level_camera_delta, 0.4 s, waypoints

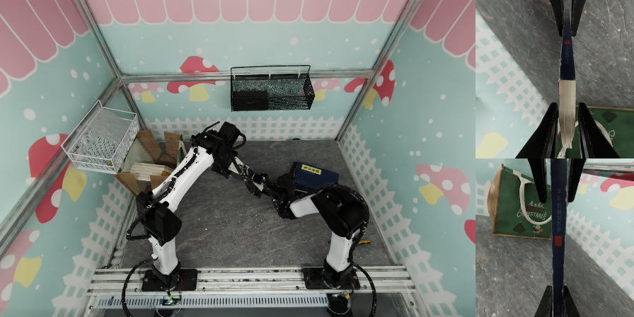R 31 730 491, -87 4 50, 45 -37 81, 9. L -37 650 490, 16 92 34, -43 38 -82, 18. Camera 890, 0 77 64, 100 0 0

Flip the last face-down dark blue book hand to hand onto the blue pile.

R502506501498501499491 L500500500500500500528
